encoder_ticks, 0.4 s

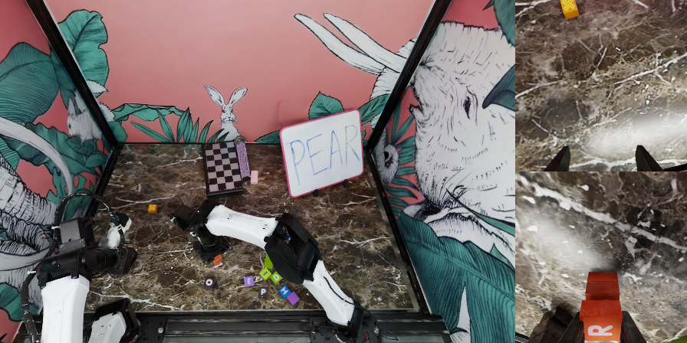R joints 62 130 108 -69 0 23, 208 79 53, -1 -1 -100, 62 -79 0, 29. L joints 20 40 40 -64 14 28, 170 321 148, 47 -10 -88, -21 -98 -1, 54. Camera -136 -36 910, 63 -2 -78, -1 -100 2
2749,3532,3282,1258,2051,2313,29,2274,2508,2505,1322,2205,2363,54

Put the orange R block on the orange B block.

2747,3534,3267,1274,2052,2314,18,2274,2508,2505,1322,2205,2363,54
